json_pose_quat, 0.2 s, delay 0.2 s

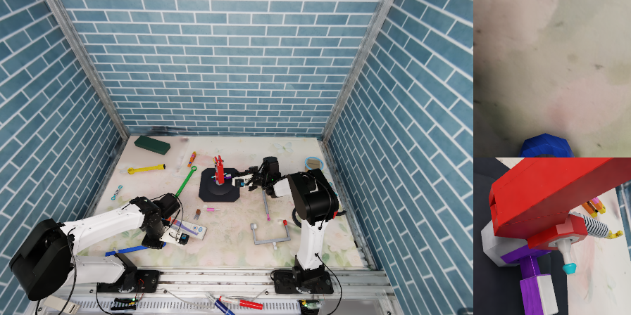R 410 -73 81, 42 83 -37, 65 1 76, 15. L 131 221 33, -3 9 -100, -99 16 4, 40. Camera -151 -63 861, 65 -1 -76, 0 -100 1
{"right": {"position": [0.410, -0.073, 0.081], "rotation": [0.043, -0.426, -0.709, -0.560], "gripper": 0.015}, "left": {"position": [0.131, 0.221, 0.033], "rotation": [0.019, -0.648, 0.760, 0.044], "gripper": 0.040}}

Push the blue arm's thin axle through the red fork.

{"right": {"rotation": [0.043, -0.426, -0.710, -0.559]}, "left": {"position": [0.134, 0.217, 0.035], "rotation": [0.013, -0.648, 0.761, 0.031], "gripper": 0.041}}
